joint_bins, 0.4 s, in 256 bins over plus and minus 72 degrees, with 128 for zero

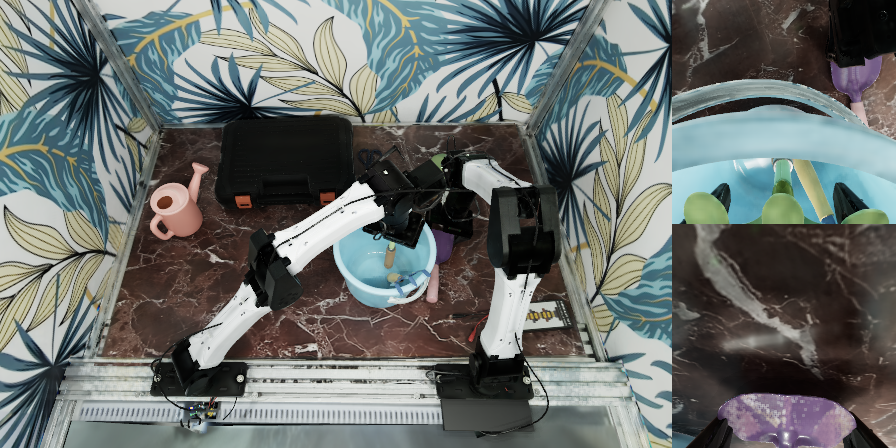R joints 5 118 83 -62 -8 16, 343 -254 25, -16 12 -98, -22 -97 -9, 70. L joints -59 143 153 -88 -5 -34, 283 -118 153, 17 -11 -98, -40 -92 4, 68. Camera -141 -10 940, 50 2 -87, 1 -100 -2

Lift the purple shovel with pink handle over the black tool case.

128 125 133 121 128 128 143 128 124 122 132 128 129 219
